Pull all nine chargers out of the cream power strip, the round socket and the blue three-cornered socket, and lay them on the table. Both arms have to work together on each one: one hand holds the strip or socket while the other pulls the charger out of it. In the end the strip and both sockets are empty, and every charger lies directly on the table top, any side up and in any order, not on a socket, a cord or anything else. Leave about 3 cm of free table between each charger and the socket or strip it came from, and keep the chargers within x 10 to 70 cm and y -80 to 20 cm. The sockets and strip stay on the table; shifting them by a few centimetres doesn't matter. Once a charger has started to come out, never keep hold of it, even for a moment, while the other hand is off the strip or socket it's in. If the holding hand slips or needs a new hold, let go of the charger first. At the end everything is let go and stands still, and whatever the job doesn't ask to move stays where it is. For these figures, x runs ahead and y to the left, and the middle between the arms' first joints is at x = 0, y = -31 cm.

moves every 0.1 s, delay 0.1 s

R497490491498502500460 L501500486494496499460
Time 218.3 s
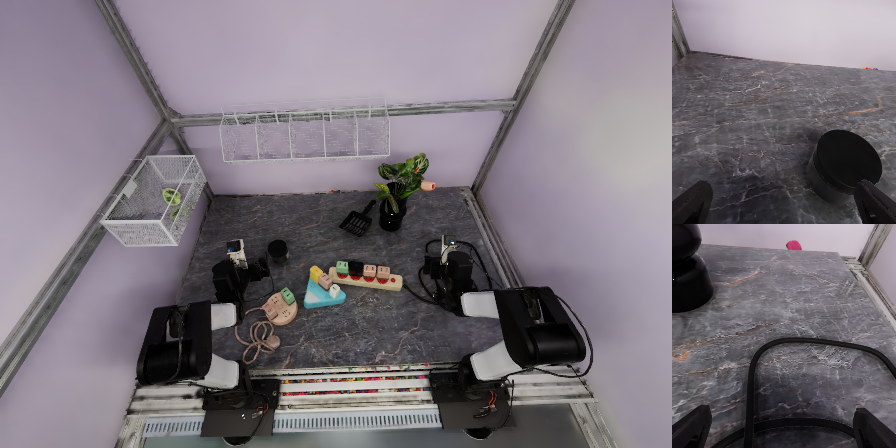C552 R585710372513546588599490490093 L423701372502534594600492501093

R495481483496503501460 L502501471488492499460
R487477474497504501460 L505497464486491498477
R480480470498506501460 L506499464485491497500
R481495471496506501460 L503511470484492497500
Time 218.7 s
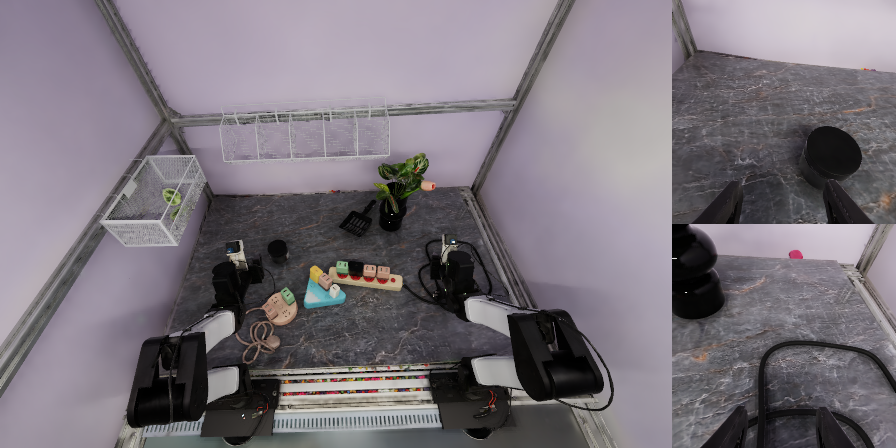C552 R581702368512545589599491491036 L425695366499537593600492505052

R483505468494507501474 L502515472482492497500
R484507467495508501491 L502510474484492497500
R480503468497508501500 L503501476486492497500
R477502471497507501500 L503498479487492496500
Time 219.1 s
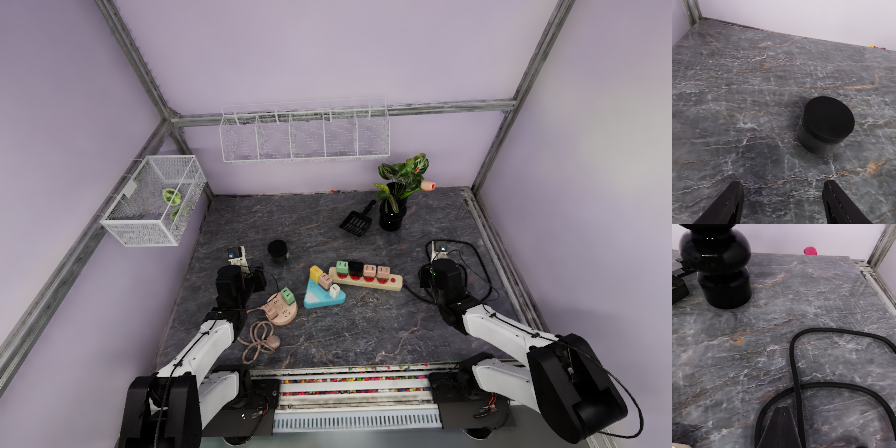C552 R570700359510547588599492492000 L428697358495549587599490511051

R478503473497508501500 L502502479486492496500
R476502475498507501500 L502507477484492496500
R487496485500508502500 L501507481487494498500
R486492487501508503500 L501505482487494498500
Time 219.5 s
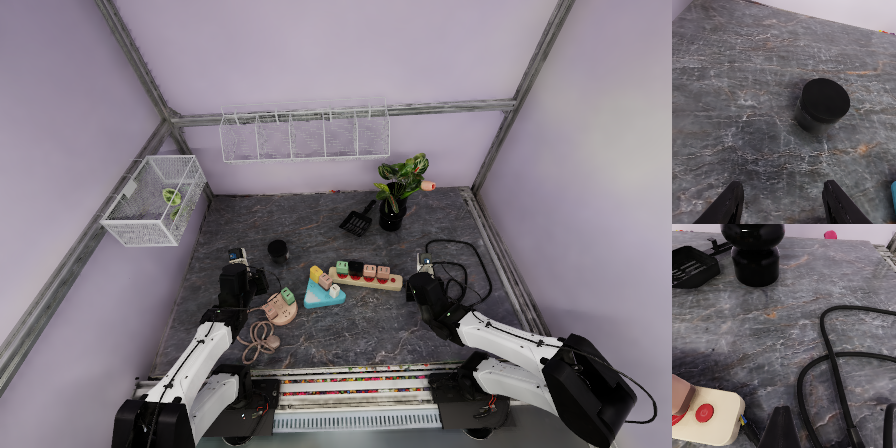C552 R558703350508551586600493495000 L430697352493559580598488517051

R482492486502507504500 L501504483487493498500
R471493480502504504500 L502502482486493497500
R479494485502505503500 L501501485489494498500
R481494486501506504500 L500501485489493498500
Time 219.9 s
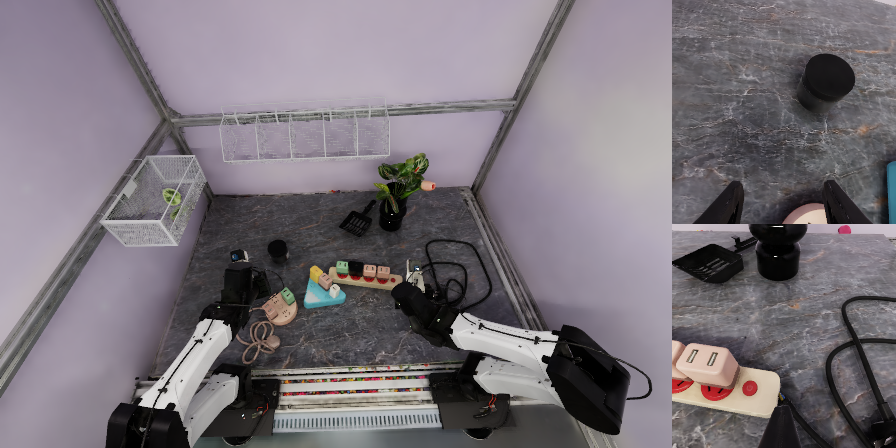C552 R549703344505552585600497497000 L432698348492568573597488522051

R479493487501507504500 L501501484488493498500
R471493484501505505500 L502498485488493497500
R477493487502505504500 L500497487490494498500
R479493489502506504500 L500498487490493498500
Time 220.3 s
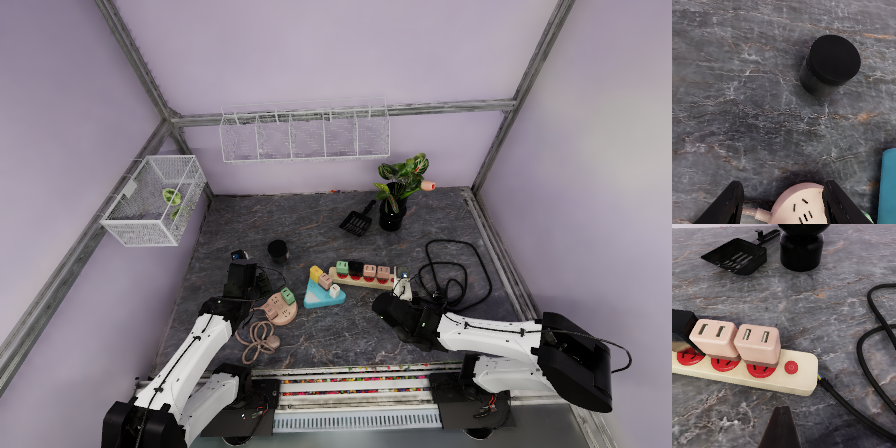C552 R538703339501554584600501498000 L434698345492575565595487527051

R477493489502506503500 L501499486489493498500
R468492487502505504500 L502497486488493497500
R476492490502504503500 L500497488490493498500
R477493492502505504500 L500497487489493498500
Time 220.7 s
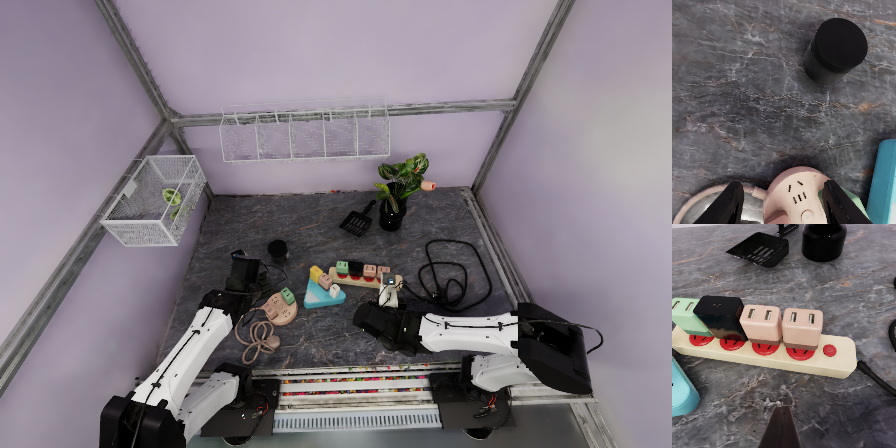C552 R527702334499555584600506498000 L435697342492581558593486533051

R475494493502505504500 L501499486488493497500
R466494491501504504500 L501498485487493497500
R475493494502503503500 L501498487490495497500
R476493495502504504500 L503498486488495497500
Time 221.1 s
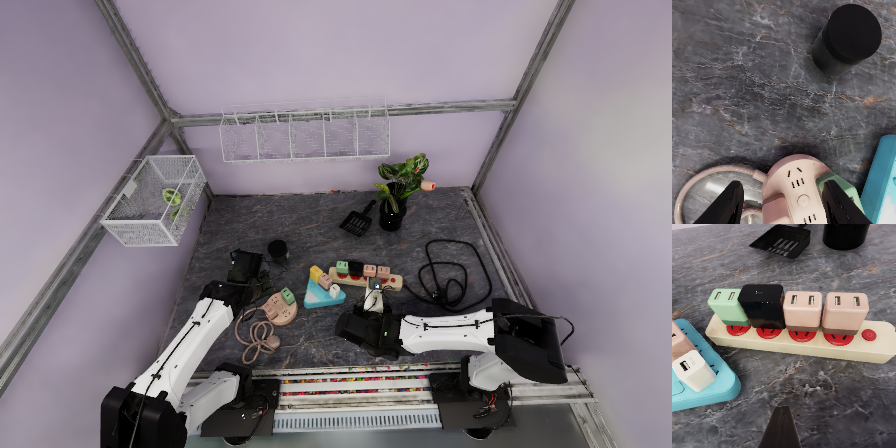C552 R516703330496556583599512497000 L436697340491586550591487540051

R473494495502503504500 L504499485487494496500
R469495495501503504500 L505498485487494496500
R466495495501502505500 L505498483485493495500
R465495496501502505500 L505498480483492495500
